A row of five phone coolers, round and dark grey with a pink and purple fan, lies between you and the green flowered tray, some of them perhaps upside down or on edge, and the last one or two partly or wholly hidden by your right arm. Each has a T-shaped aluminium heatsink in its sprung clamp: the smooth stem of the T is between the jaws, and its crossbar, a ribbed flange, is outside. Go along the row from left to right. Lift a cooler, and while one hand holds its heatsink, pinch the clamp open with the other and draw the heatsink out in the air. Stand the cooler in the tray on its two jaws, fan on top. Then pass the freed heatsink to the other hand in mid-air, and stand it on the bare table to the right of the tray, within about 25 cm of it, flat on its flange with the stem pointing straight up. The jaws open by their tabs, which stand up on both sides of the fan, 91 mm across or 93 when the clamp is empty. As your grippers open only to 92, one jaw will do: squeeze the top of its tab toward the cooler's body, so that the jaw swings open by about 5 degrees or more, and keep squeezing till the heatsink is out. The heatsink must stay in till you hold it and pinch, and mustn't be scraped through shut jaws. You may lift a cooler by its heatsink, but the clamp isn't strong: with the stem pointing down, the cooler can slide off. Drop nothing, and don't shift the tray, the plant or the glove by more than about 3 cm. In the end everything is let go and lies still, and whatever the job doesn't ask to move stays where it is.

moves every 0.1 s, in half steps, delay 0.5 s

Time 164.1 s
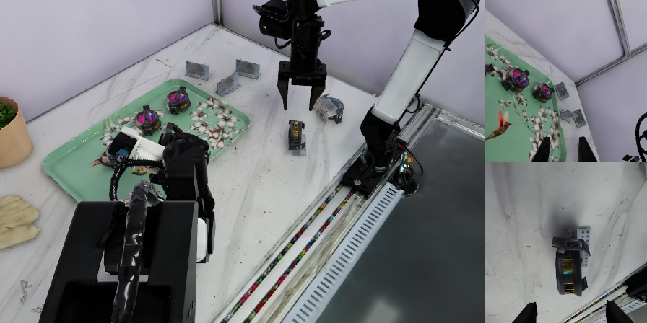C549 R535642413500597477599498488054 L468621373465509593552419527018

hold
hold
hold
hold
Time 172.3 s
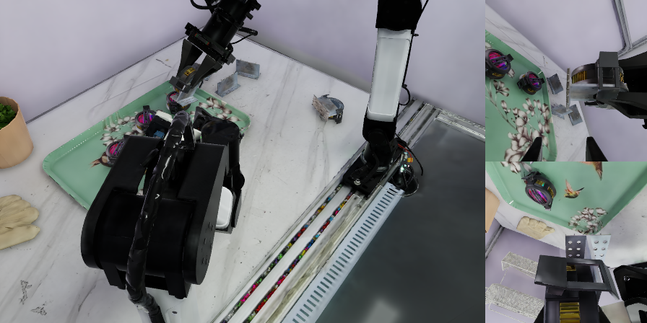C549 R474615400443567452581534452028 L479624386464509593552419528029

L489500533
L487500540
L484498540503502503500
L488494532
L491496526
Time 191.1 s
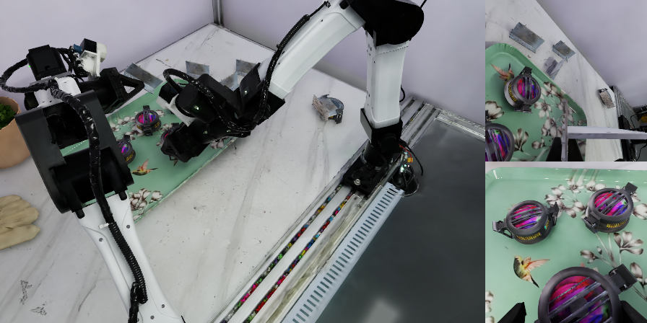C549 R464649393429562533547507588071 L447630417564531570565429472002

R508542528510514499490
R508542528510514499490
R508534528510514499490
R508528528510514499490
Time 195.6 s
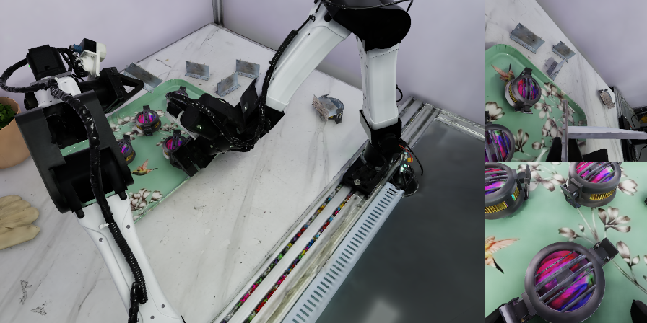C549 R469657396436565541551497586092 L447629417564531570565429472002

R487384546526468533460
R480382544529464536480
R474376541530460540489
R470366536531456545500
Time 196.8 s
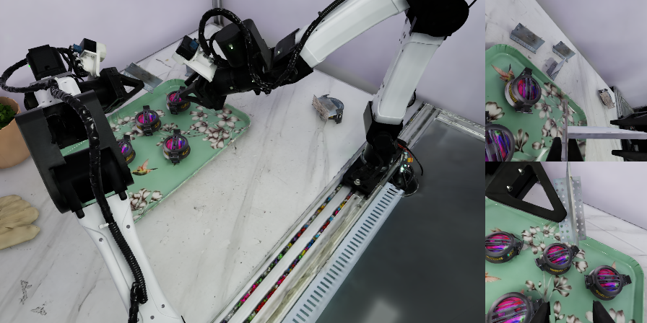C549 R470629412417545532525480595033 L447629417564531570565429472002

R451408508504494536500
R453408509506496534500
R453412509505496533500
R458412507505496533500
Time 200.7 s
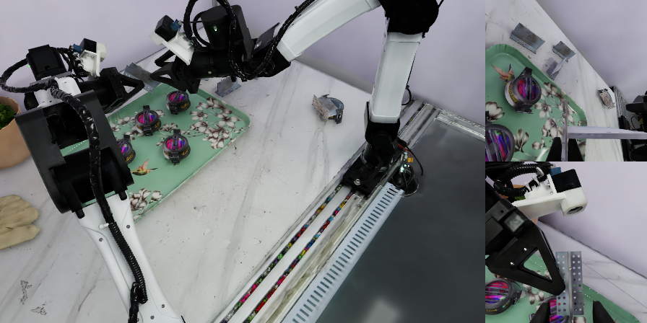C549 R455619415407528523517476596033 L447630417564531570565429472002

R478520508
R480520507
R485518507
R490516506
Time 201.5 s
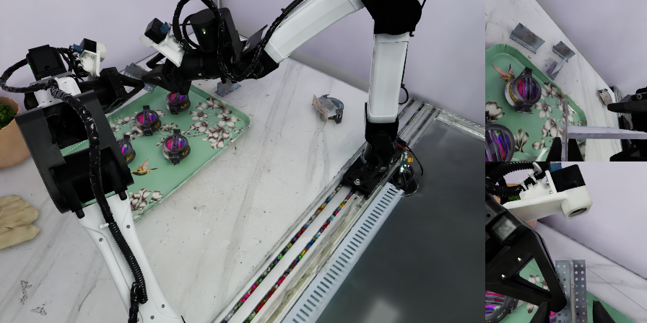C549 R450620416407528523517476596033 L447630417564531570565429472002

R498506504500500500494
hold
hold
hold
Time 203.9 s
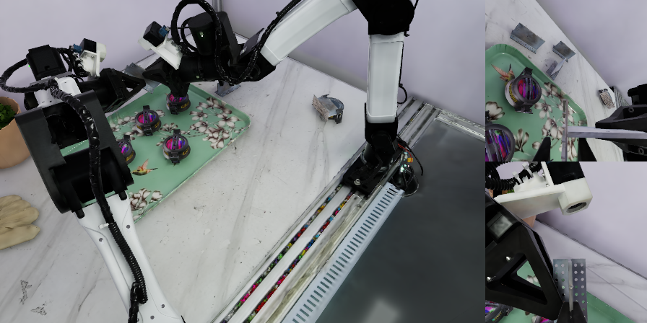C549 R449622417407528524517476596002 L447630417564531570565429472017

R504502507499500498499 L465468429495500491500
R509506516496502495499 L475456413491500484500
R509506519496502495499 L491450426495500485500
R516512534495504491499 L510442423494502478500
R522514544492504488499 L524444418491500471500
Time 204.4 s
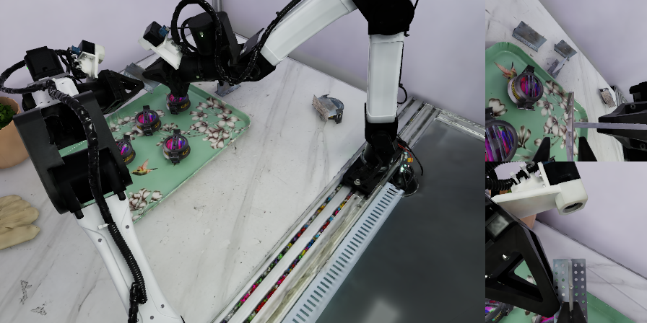C549 R449622417407528523517476596002 L445630416564532570565429474018

R521512540492504488499 L525452428489502472500
R528512550490504485499 L524452424485500468500
R533512559487504482499 L517452422486496465500
R531508555488504484499 L520458425485496468500
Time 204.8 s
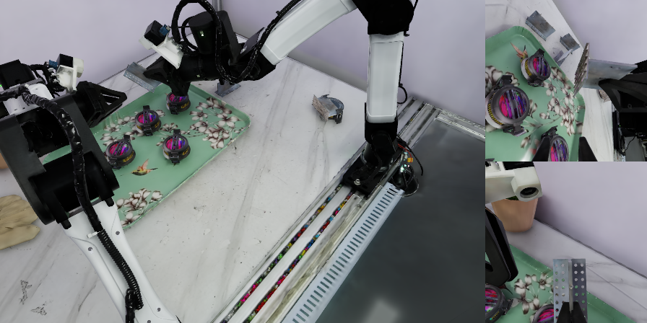C549 R450623419407529524518477596002 L438630405563533571561423481018

R535510559487504482499 L519456431487498469500
R538514557486502481499 L519456439489498469500
R541516563485502479499 L522462436488498468500
R534512545488502484499 L519466449492500475500
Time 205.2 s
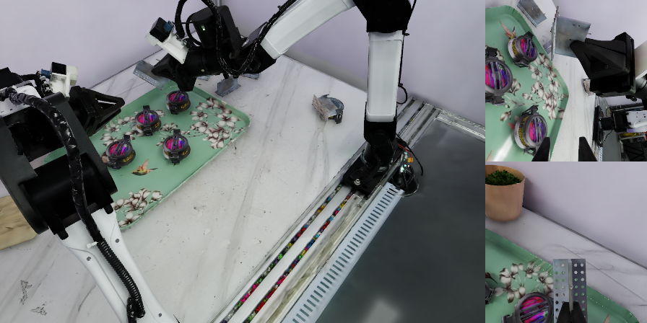C549 R453626427410535526520479596002 L441626395565530569552415488018

R534518542489500481499 L517464456494500478500
R535528544486500478499 L519462457496500480500
R540532558483500475499 L519460452494498478500
R535532549486502478499 L516462460497498481500
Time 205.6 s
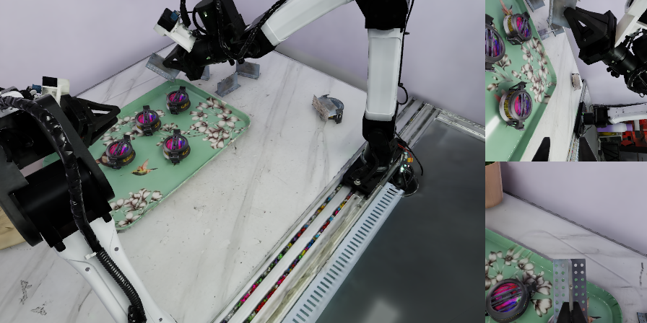C549 R457628439415544529523483596002 L442624385567528569540409498018

R538544547485500473499 L515464463498498483500
R539550543484500472499 L515466466498500483500
R543550556481500472499 L515468463497500481500
R539542543485500476499 L514468470500498484500
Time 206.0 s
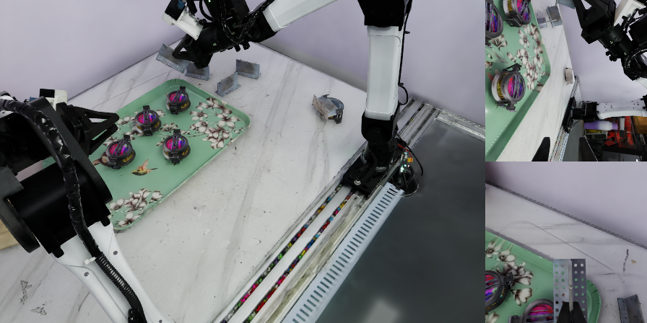C549 R462628448419550530526486596002 L443623380568527568532406504018

R542542543483500475499 L510468481502498487500
R541544541481500474499 L511470488504500489500
R544544554479500473499 L509468492505500490500
R541542538482500476499 L509470492503500492500
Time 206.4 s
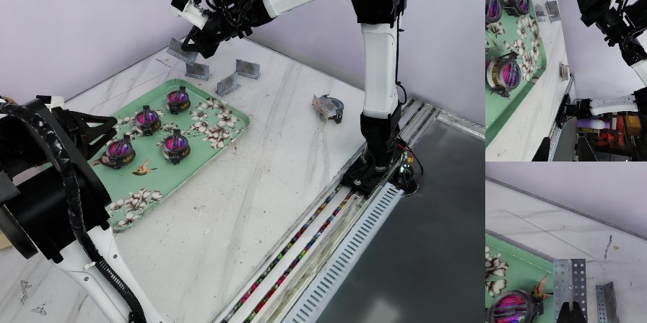C549 R466630459424558530529488595002 L443622375569525568528404508018

R547544536481500474499 L506470495505500493500
R546546535478500474499 L503474495503500495500
R547546549476500473499 L502476496
R544544533479500476499 L499482498
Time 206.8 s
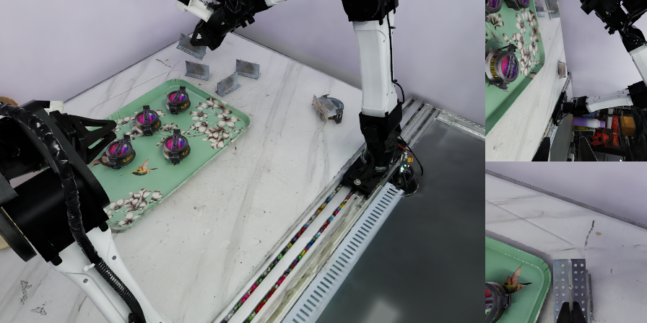C549 R470633470431565530532490594002 L444621373569525568525404509018

R550550531478500474499 L500492500
R549554529475500474499
R546554535475500474499
R549568532476502476499
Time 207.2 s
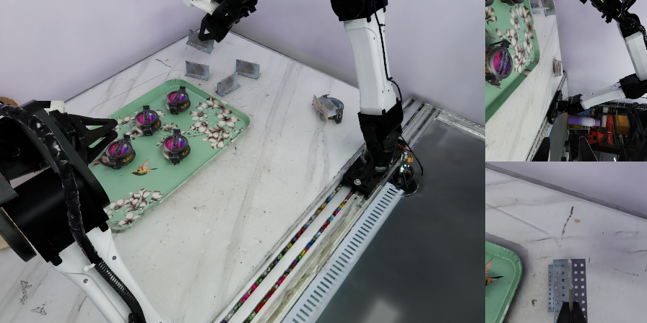C549 R474636481437572530535492593002 L445619372570522568522403509018

R550578518476500476499
R541576502479498479499
R531572489481496482499
R524562482485496486499
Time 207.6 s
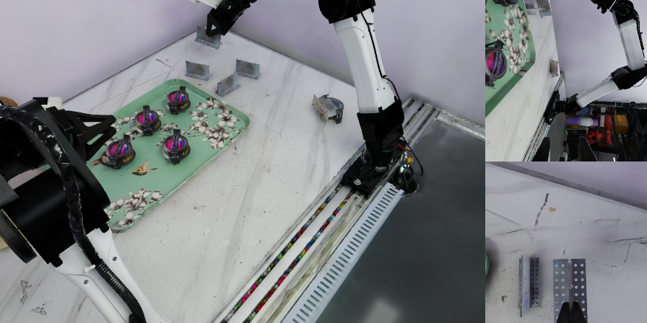C549 R478639492444578528538493592002 L445617372570521568521403508018

R520552483489498491499
R518550484491498492499
R518548484491498492499
R518550484489498491499
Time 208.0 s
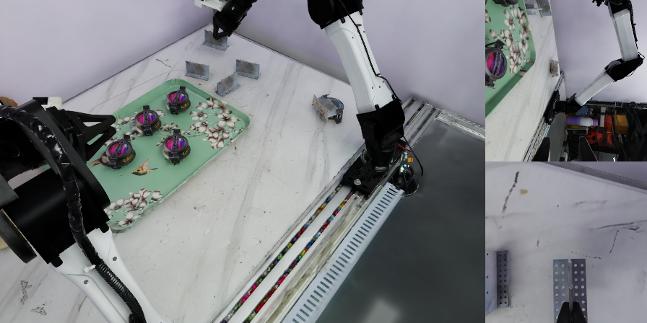C549 R483647499451583525540496592002 L445617372570521568521403508018

R518550484491498492499
R520556483489498491499
R520558480489498491499
R518552481489498491499
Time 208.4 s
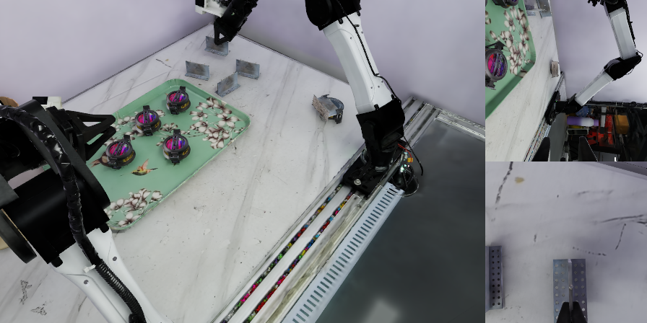C549 R483651499452584524539497592002 L445617372570521568522403507018

R518546481489498491499
R518540481491498492499
R518538481491498492499
R520538480489498491499
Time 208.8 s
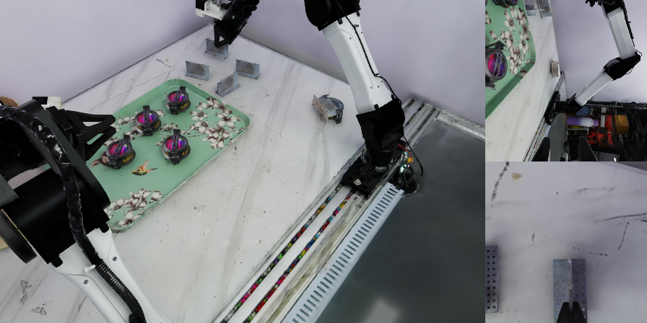C549 R483653499452584524539497592002 L445617372570521568522403507018

R518534481489498491499
R517530483491498492499
R517526483491498492499
R515518487492500494499
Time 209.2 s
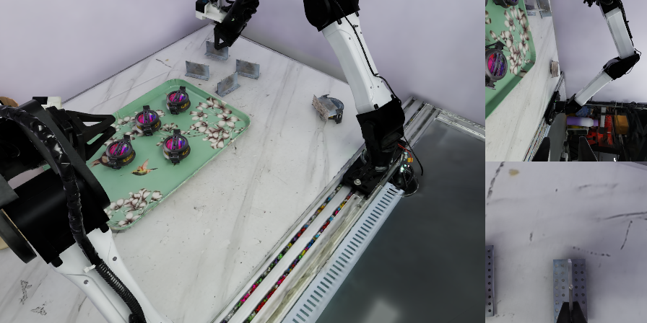C549 R483655499452584524539496592002 L445617372570521568522403507018

R508508493
R508508493
R508508493
R508508493
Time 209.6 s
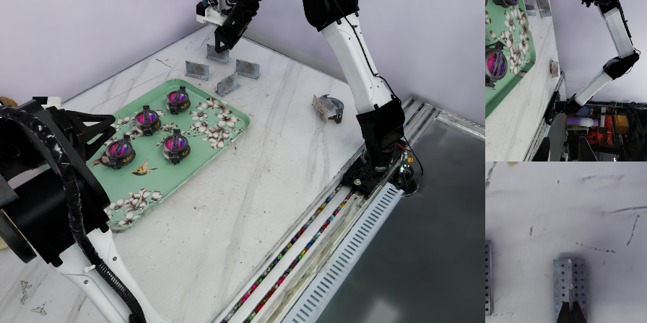C549 R484658498453586522539497592002 L445617372570521568522403507018

R508508493
R506506495
R506508495
R505506496
R503506497
R503506497
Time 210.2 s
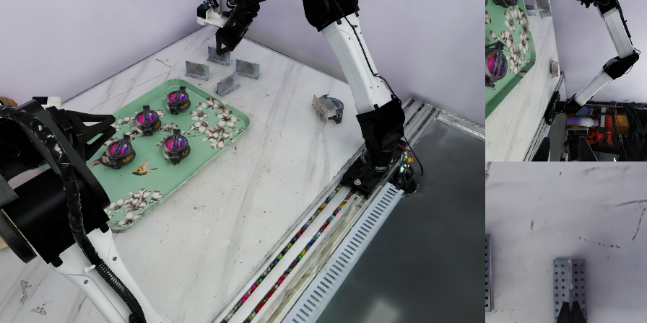C549 R484658497454586521538498592002 L445617372570521568522403507018

R503506497
R503506497
R502504499499500498529
R500502497500500500529
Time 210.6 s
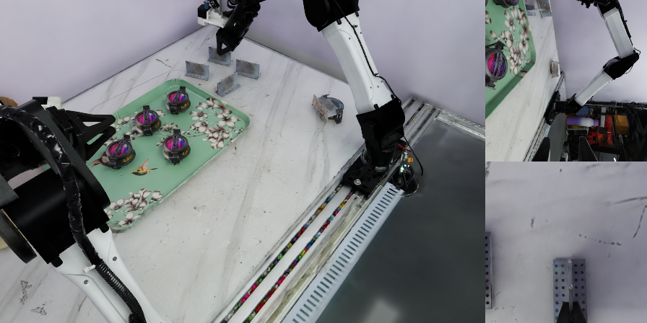C549 R485658497454586520538499592002 L445617372570521568522403508018

R498496501501500502520
R489480512508500506500
R487462516511500509500
R486452517511500509500
R487428516512500511500
R489404518512500511500
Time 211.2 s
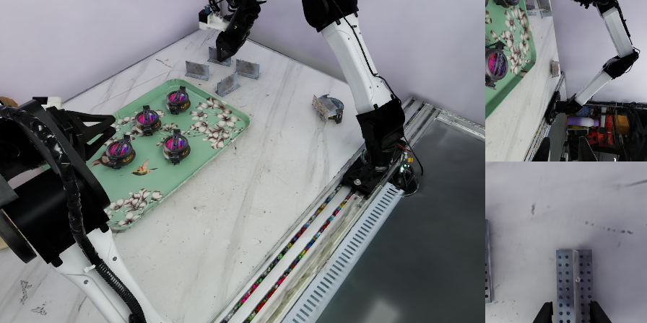C549 R487662495457589516539502592030 L445617372570521568522403508018

R489374520515500511500
R490348519517502514500
R490356516517500514500
R513366497511508509500
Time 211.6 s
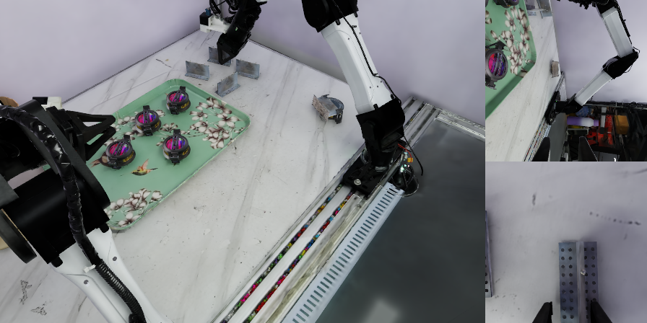C549 R488663494459590514539503592030 L445617372570521568522403508018

R529372485504514505500
R541378477501518502500
R552394468497522500500
R557412462495526497500
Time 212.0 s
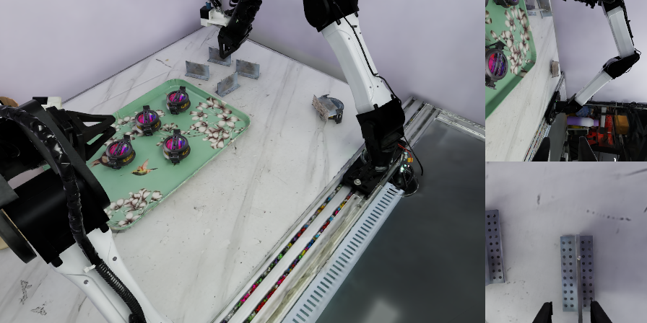C549 R489656493461591513540504592030 L445617372570521568522403508018

R557430459495526497500
R557442456493526495500
R559448455495526494500
R557448456495526494500
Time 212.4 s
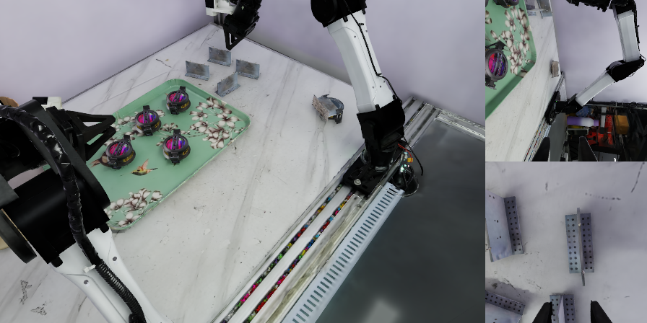C549 R495647490465593510544507589030 L445617372570521568522403508018

R557448453496528493500
R557450453496528493500
R559454449496528493500
R559456449496526493500
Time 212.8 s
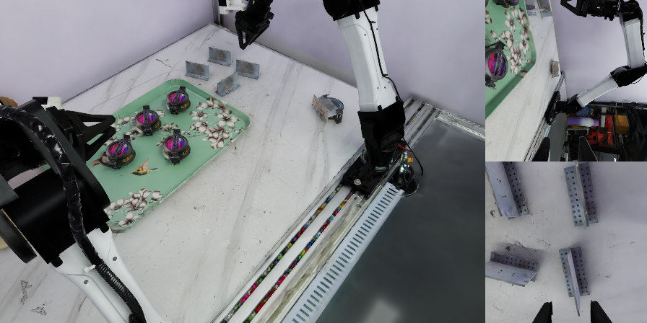C549 R505643481474596504555511583030 L445617372570521568522403508018

R561460448498526491500
R559462446496526490500
R540464463502520496500
R540466463503520495500
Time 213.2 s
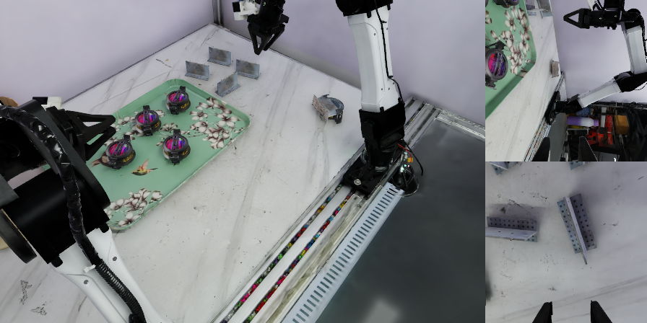C549 R516642472484599497565513575030 L445617372570521568522403508018

R543470458502522493500
R554472446499524490500
R541470462502518493500
R541472459502518493500
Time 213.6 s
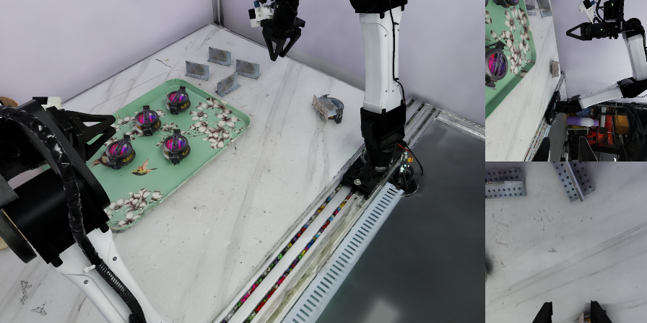C549 R527640462492599491575512566030 L445617372570521568522403508018

R545476454501520492500
R557478440497522487500
R540476458501518492500
R538484459502518490500
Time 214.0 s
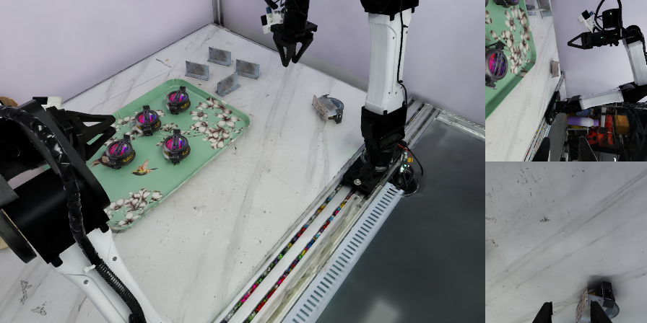C549 R534640454499599486581509558030 L445617372570521568522403508018

R537492457503516492500
R540496452502516490500
R534492463505514493500
R521500479506512498500
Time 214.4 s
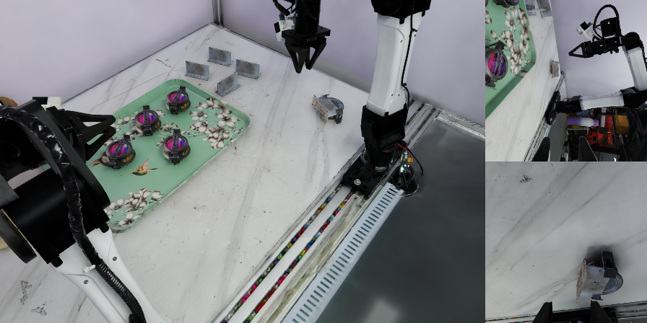C549 R542639446505598480586506551030 L445617372570521568522403508018

R512510487507508499500
R506514492508506501500
R500512500511504504500
R497508505514504507500
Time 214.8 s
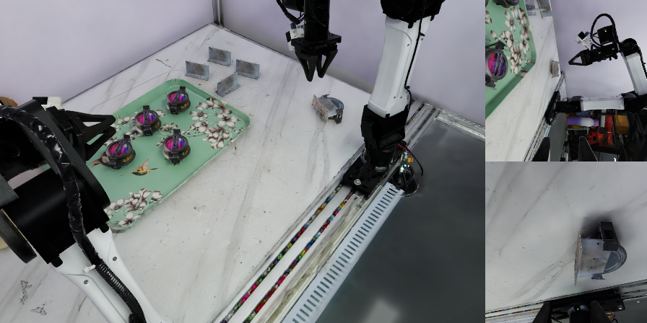C549 R548640439510596476589502545030 L445617372570521568522403508018

R495506507515502508500
R497506505514502507500
R495506507514502507500
R494504508514502507500
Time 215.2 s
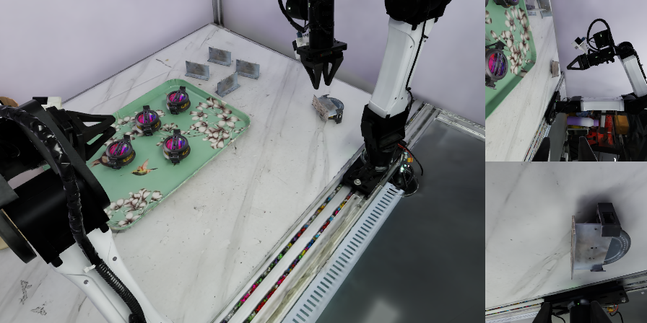C549 R552643434513595472591500542030 L445617372570521568522403508018

R492498509514502507500
R494494511514502507500
R494492511514502507500
R492492509514502507500
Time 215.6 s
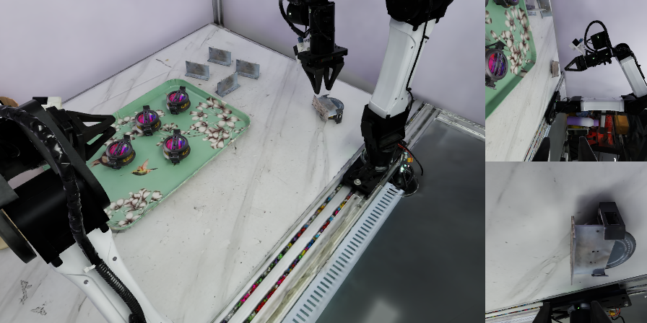C549 R552645433513595472591499541030 L445617372570521568522403508018

R492492509512502505500
R494492508511502504500
R495496507507502502500
R498500504
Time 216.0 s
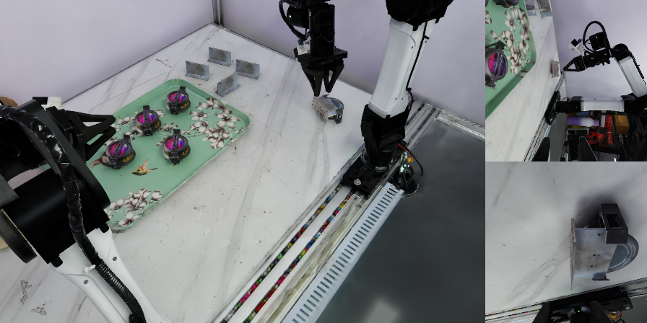C549 R553646433513595472591499541030 L445617372570521568522403508018

R498500501
hold
hold
R502506499
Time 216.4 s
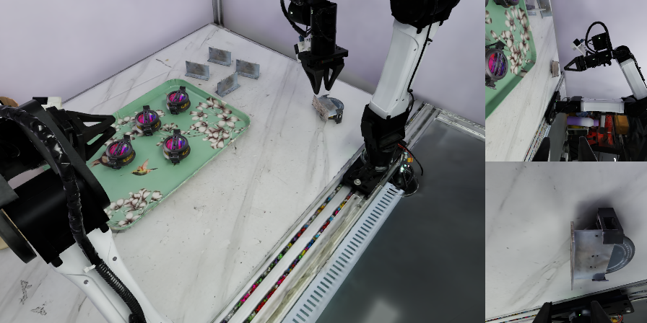C549 R552645434511597477592499540030 L445617372570521568522403508018

R503514497
R506528495 L501500502
R506540495
R503546495 L503500503501498502540
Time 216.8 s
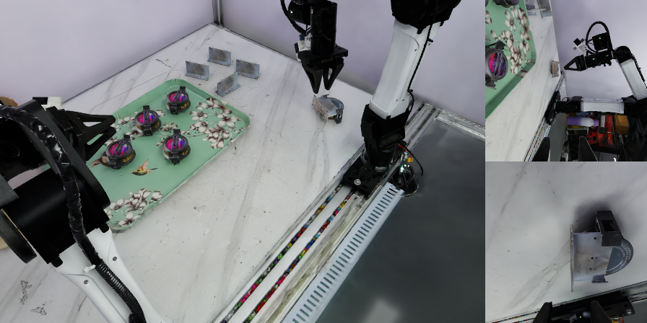C549 R552645435511597478592499539030 L445617372570521568522403508018

R500548497 L501498504501498502540
R498540501 L501494504501498502540
R498534504 L500484506505500503535
R497522505 L502482506507500505526
R497514505 L504482505507500505509
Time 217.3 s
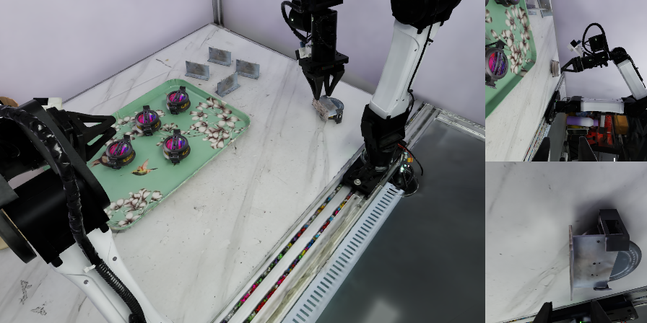C549 R553650433512596476592499539030 L445618372570521568521403508027

R495508504 L505482506505500503500
R498506501 L507480508505502503500
R500506500497500500491 L508478509507502505500
R500506500497502500491 L508478509507500505500
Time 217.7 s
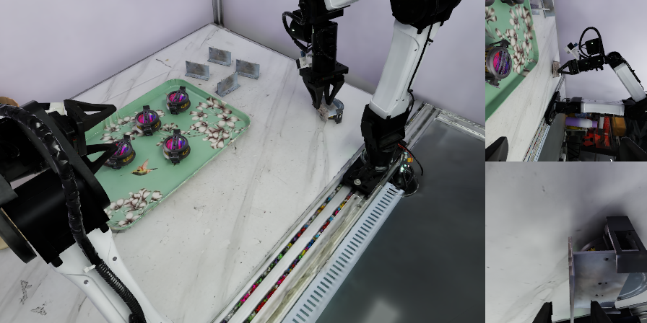C549 R554655432511597477592499539030 L445620372570521569520402510087

R499504498497500500474 L506478510507500505500
R500504497497500500479 L508478509507500505500
R500502497497500500493 L508472509508500506500
L508472509508500506500
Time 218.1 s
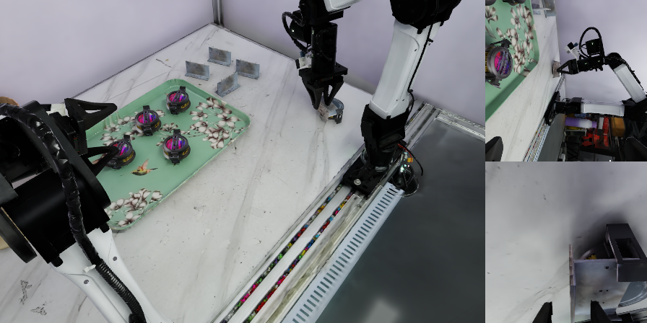C549 R554656432510597479592499539028 L445621373570521569519402511091

R500492497 L509470508509500508500
R500480497 L508468509509500508500
R500458497 L509468508509500508500
R500434497 L509468511509502508500
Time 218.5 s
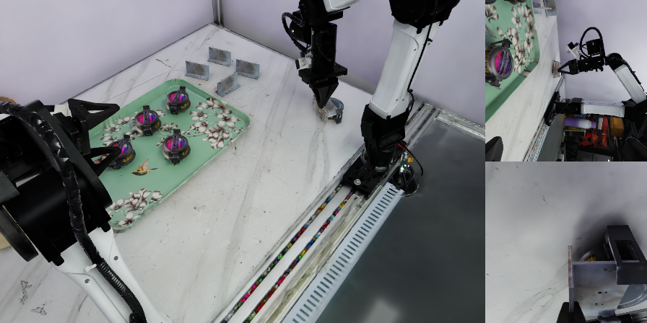C549 R554656432510597479592499539002 L446622374570521568518402512091

R481418493507500508499 L509468511509502508500
R465410480515498514499 L509470511509500508500
R469426476515500514499 L508470509509500508500
R451440468518498521499 L507470508509500508500
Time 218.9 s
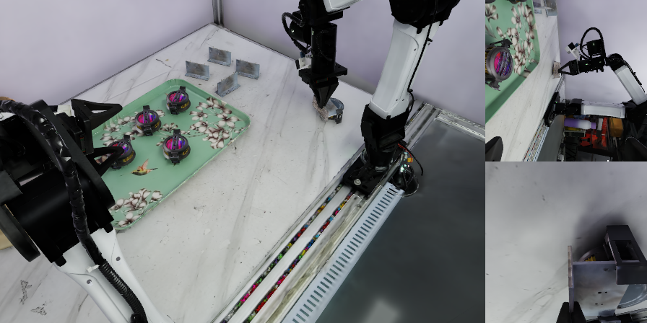C549 R554656432511597478592499539002 L446622375570521568518402512091

R437454467524500524499 L506466510509500508500
R441464472522500523499 L505468509509500508500
R433470471525502529499 L508468509509500508500
R425476475527504532499 L508468509509500508500
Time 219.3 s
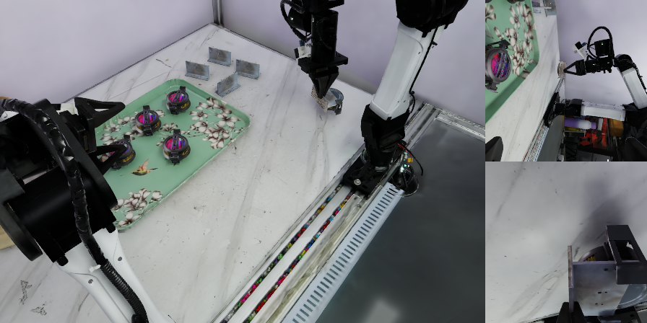C549 R551647432509598482591499540002 L447623376570521568517402512091

R435480482526504530499 L507468508511500509500
R423474484532504533499 L508468509509502511500
R417472487534506537499 L508468509509500511500
R424472492532506533499 L508468509509500511500
